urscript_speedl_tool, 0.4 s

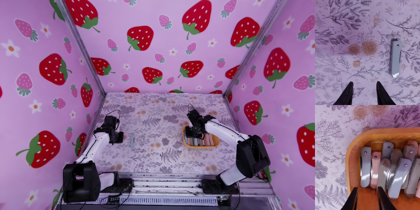R 213 806 390, -12 97 20, 99 13 -1, 29. L -262 806 362, 0 96 29, 100 0 2, 34. Camera 895, 0 78 63, 100 0 0

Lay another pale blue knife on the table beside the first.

speedl(in_tool([0.003, -0.002, -0.001, 0.00, 0.01, 0.00]), a=5) # right
rq_move(175) # right
speedl(in_tool([0.011, -0.058, -0.029, 0.00, 0.04, 0.00]), a=5) # left
rq_move(162) # left
